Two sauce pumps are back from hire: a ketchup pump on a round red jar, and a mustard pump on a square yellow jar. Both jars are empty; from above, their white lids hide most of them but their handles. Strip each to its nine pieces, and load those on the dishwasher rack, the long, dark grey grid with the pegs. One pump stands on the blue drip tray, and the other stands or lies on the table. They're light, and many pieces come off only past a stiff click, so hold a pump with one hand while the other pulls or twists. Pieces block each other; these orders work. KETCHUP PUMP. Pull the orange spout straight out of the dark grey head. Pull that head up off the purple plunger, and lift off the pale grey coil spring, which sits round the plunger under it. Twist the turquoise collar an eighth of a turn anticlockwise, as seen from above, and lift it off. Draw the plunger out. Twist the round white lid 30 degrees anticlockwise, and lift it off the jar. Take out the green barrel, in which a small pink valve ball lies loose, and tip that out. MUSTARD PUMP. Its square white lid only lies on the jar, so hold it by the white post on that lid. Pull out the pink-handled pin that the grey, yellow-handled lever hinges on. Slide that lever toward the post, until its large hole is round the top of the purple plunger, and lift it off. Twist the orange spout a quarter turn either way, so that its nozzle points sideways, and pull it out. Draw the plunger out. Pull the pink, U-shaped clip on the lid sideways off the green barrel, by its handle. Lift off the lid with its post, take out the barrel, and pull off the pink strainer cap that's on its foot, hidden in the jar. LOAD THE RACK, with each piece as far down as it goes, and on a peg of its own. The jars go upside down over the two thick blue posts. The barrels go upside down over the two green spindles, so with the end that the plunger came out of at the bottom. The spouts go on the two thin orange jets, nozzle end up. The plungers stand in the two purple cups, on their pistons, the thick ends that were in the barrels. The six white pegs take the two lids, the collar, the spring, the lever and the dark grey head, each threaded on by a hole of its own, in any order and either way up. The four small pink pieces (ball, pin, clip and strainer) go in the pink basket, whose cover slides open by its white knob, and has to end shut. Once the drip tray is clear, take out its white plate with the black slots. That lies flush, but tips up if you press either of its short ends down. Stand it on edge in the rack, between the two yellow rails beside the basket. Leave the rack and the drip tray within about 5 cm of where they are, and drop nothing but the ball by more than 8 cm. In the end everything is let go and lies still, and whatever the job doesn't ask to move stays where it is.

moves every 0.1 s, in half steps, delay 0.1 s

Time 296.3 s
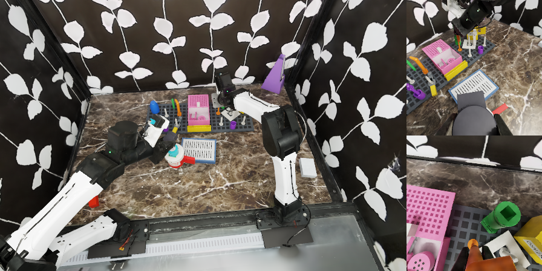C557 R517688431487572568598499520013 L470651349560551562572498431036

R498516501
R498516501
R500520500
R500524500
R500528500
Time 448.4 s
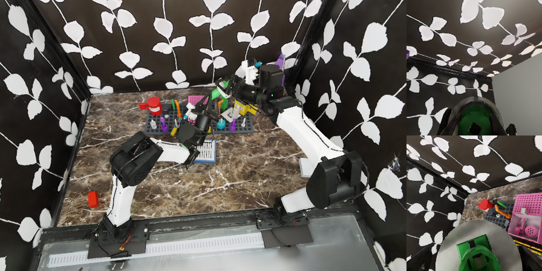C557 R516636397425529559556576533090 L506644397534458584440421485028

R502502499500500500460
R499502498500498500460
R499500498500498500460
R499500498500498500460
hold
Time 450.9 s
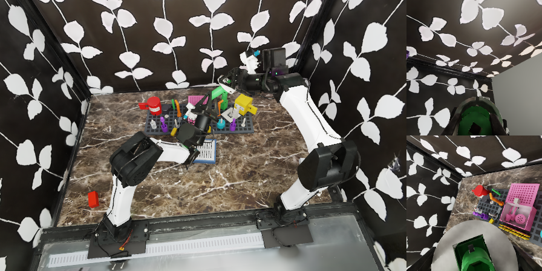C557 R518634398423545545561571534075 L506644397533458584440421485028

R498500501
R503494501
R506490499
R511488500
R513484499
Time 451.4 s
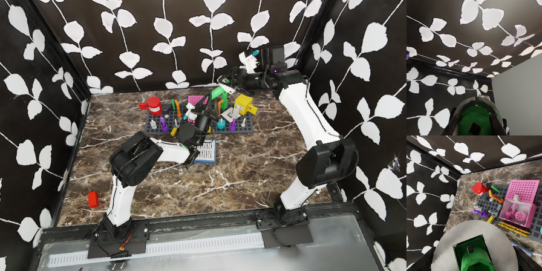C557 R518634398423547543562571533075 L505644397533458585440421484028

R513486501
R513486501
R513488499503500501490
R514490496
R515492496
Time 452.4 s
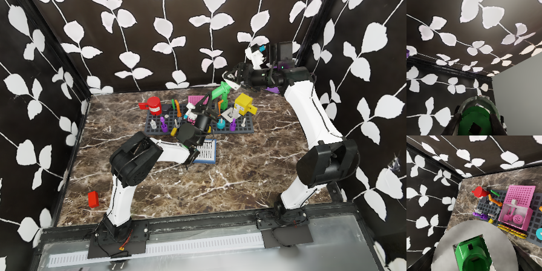C557 R523630400423545545561572534075 L506644396534458584440421485028

R517484488502504504490
R516482487
R518480486504504505490
R513484486
R509488485
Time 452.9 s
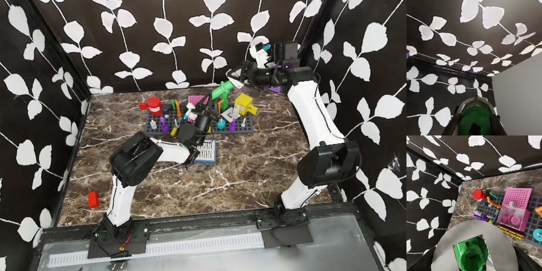C557 R526628400423543547561572533075 L506644396534458584440421485028

R503490488
R504494489
R504496489
R502496490
R501496493
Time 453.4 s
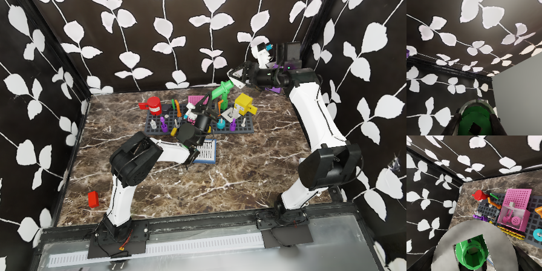C557 R526627399423542548561572534075 L506644396534458584440421485028

hold
hold
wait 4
R516504491 L484510498497498503490
R531508480501498497490 L469522498496496506490
R544520475503496492490 L444536496491494510490
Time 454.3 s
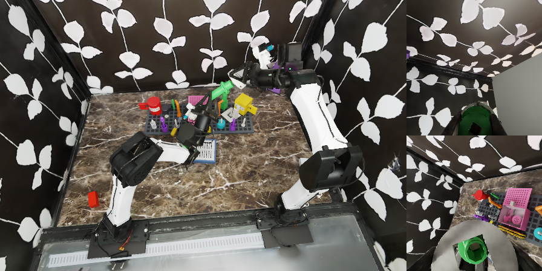C557 R528627398423542549560573533075 L505645396534459585441420485028

R545530472508490488490 L429534491491492510490
R542544471508486483490 L413526494493490509490
R525538476505488487490 L437504496500494504490
R519550488505484482490 L445512498498494505490
R513558494510482478490 L447522499497496508490
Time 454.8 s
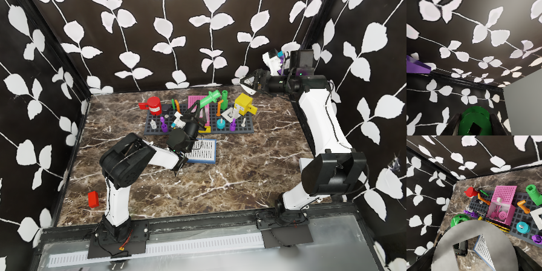C557 R537633396425544549564568537076 L493655395532471590449414490028

R520574500513480475490 L435538500493494514490
R514566503508484479490 L448520501498496510490
R516572506508484479490 L452522505496494511490
R516576513509484476490 L457530507495494513490
R522590517512482473490 L448548511490492517490
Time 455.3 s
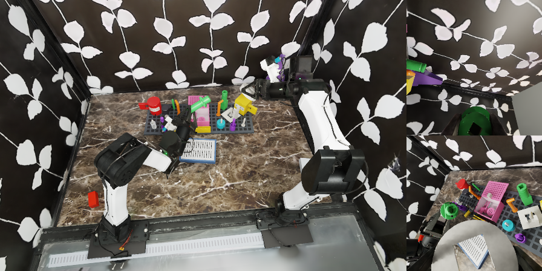C557 R540641395426549547568556548076 L484664396529479593456410494028

R518574516509486476490 L455538513491494515490
R521574519511486476490 L459546516490494517490
R521576519514486472490 L460556517486494519490
R527588523515484470490 L452574521483492522490
R521574519511488476490 L463564516486494519490
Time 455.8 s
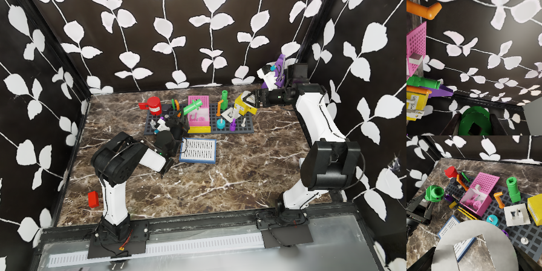C557 R543654397429555544570544557076 L475671399525488596465407497028

R517576523513486475490 L475576524483492521490
R514578527516484471490 L485586530480492524490
R512588532515484470490 L484592539478490525490
R510600537514482468490 L483578542483490522490
R507602541516482467490 L485560535486490517490
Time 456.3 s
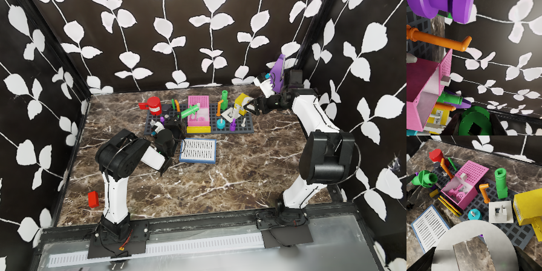C557 R546667402434561544570528565076 L471684404521501598476403506028

R501596539516482467490 L488544527490492513490
R498592536517482469490 L489530520493492509490
R499582533516484471490 L487522514497494508490
R500574530513486475490 L487520510498494505490
R501566523510488478490 L486516508498496505490
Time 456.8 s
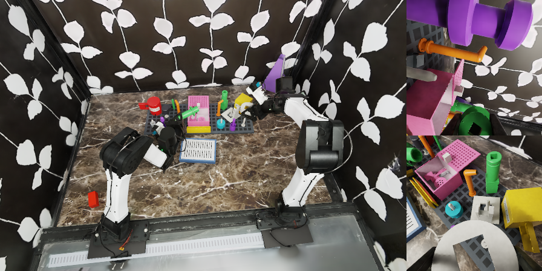C557 R547682408440566545567510573076 L471689407519507598481402510028

R500558515505490482490 L488516507497496503490
R499554509503492488490 L489514509
R498550505500494489490 L491512508
R496548502499496492490 L493508505
R496546500497496493490 L496502502
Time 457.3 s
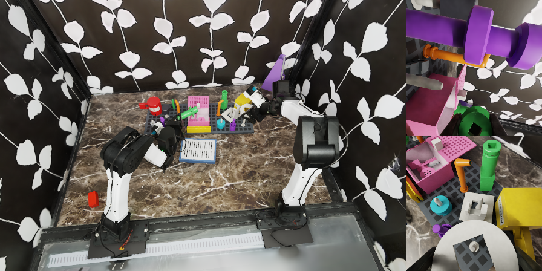C557 R547688411443568547565502576076 L470691408517508598482402511028

R495542498495496493490
R495542498495496493490
R495544498494496496490
R496542495494496496490
R496538495492496497490
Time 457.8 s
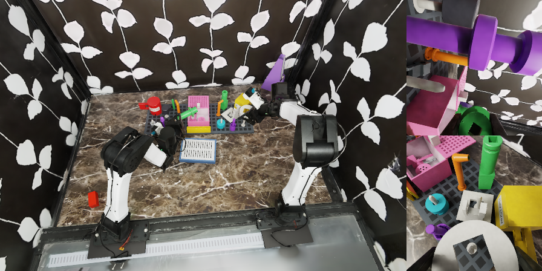C557 R547691412444568548564499576076 L469691408517509598483402512028

R495532493494496496490
R495528493494498496490
R495528493494498496490
R495528493492498497490
R495524493492498497490
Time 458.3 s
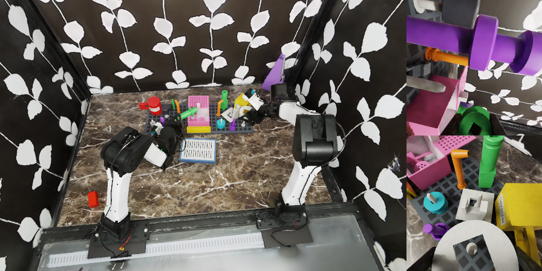C557 R547693412444568547564499577076 L469691408517509598483402512028

R498518494495498498490
R500508496
R501502497
hold
hold
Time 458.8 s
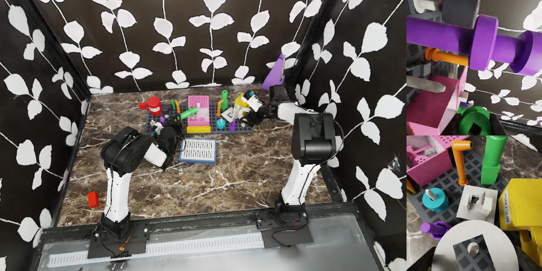C557 R547695411444570545563500577076 L469691408517509598483402512028

hold
hold
hold
hold
hold
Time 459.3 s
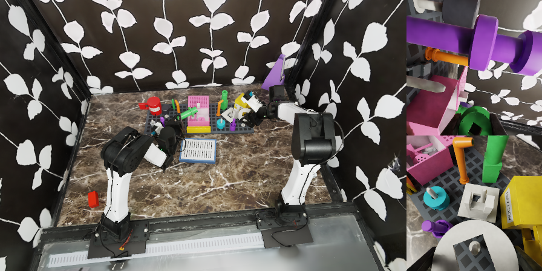C557 R547696411445570544563501577076 L469691408517509598483402512028

hold
R501496502
R500504504 L500498500501500506490
R500510504 L500498500498500512490
R499530507 L499496503491500525490
R499546509 L498490505487500536490
R499558507 L501478506485500541490
R499560503 L502478506485500541490
R498548505 L501492502484500538490
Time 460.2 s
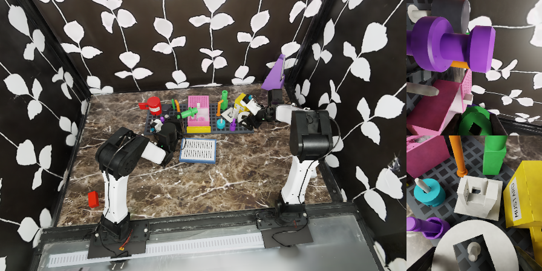C557 R547703411445571543563503577076 L469690409515516597498401517028

R499532507507500501490 L504504498479500542490
R498524510507500501490 L507506497474500546490
R498514505507500501490 L506502498481502537490
R497510503 L512494497481502537490
R498504501 L515498494480502539490
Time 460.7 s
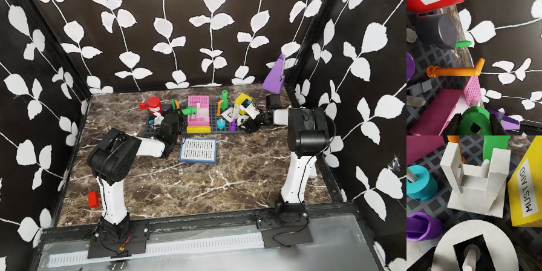C557 R547710412445571544563502577076 L468688411509529595519406527028

L515498494482502534490
R497504499 L515494494482502534490
R497504499 L513496494481502537490
R497504497 L513496494482502534490
L512498493485502530490
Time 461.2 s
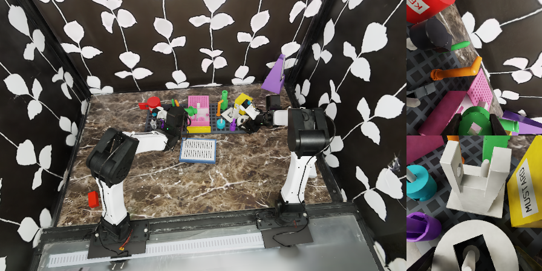C557 R547710412445570545563501577076 L470687412504539592535413535028

L508506488484502529490
L506506489487500521490
L504506489491500515490
L504506489495500509490
L505506491497502508490
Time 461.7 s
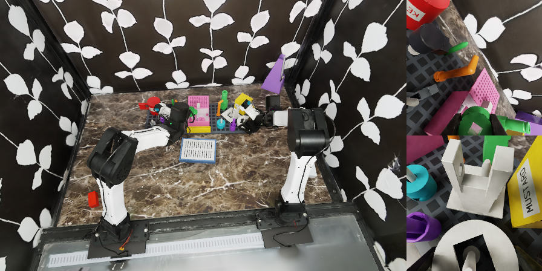C557 R547710412445570545563500578076 L472686413499546589546421541028

L508502492498502505490
L508502492
L508502492
L505498496
hold
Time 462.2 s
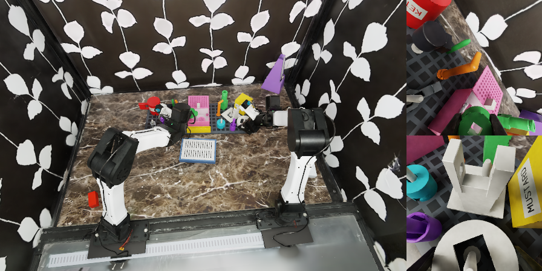C557 R547710412444570545563500577076 L472687411499547588548423541028

hold
L498496501
L500496500
L500496500
hold
L501496502
L500496500
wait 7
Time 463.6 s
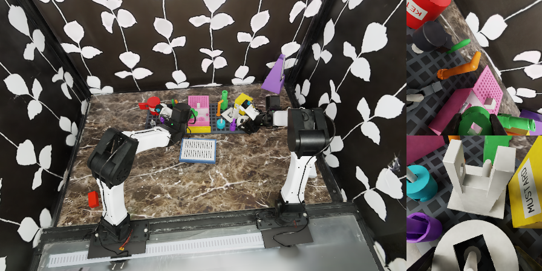C557 R546710412444570545563501577076 L472686411499547588548423541028

hold
R502500499500500500514 L497484508498500505490
R502500499500500500512 L491470515497502512490
R500500500500500500511 L485444526494504522490
L478430529491506530490
L472432527488506533490
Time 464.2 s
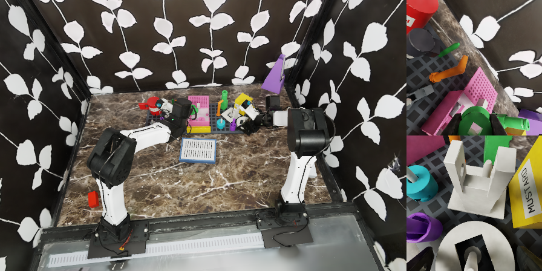C557 R546710412444570545563501578087 L473682413499547588551424541028

R506492498 L462438527484504538490
R508484494 L459448526481504541490
R511478491 L460458524479504542490
R521452482 L459480531475506548490
R534424477 L455508537470508557490
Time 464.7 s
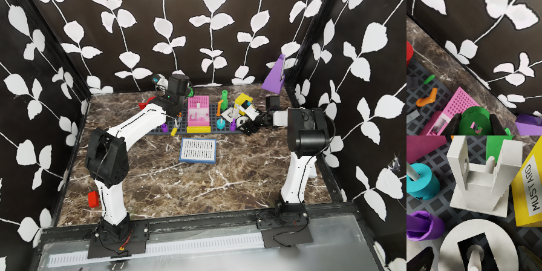C557 R546711411444570543563503578087 L471656421494545589565434538028

R537418480 L454544546463508562490
R530428483 L453570547460508565490
R514458487 L455578548462508564490
R508474492 L454574546464508563490
R506476499 L455566548466508563490
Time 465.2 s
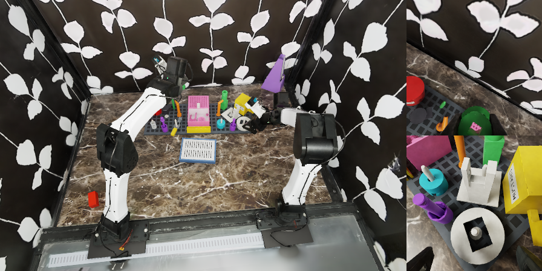C557 R551702407444570543564503577087 L465652431484551585583461539028

R507474506506498498500 L453560548468508562490
R508472508507498497500 L458578538471506554490
R507472510508498499500 L464596527473504544490
R507472512510498498500 L470604517476504534490
R505476511508498499500 L478598516480502524490
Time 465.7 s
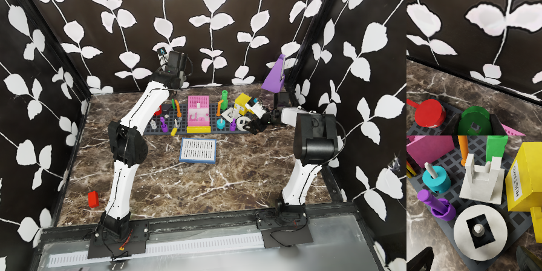C557 R551701406444571543563503578087 L460656438473552581592489537028

R501488506 L483594516485500515490
L486582517490498511490
L487580514492496508490
L487572514493496505490
L487564514493496505490
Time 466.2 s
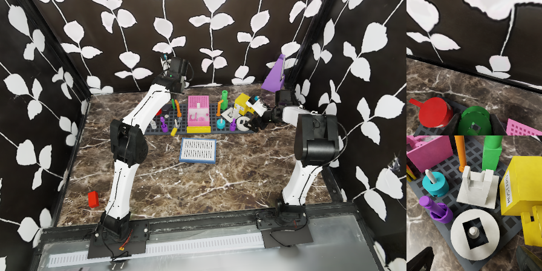C557 R552698408444570544562501578087 L459664438471554579593498536028

L487556514495496504490
L487556514495496504490
L488560512495496504490
L487556510493498505490
L487552510493498505490
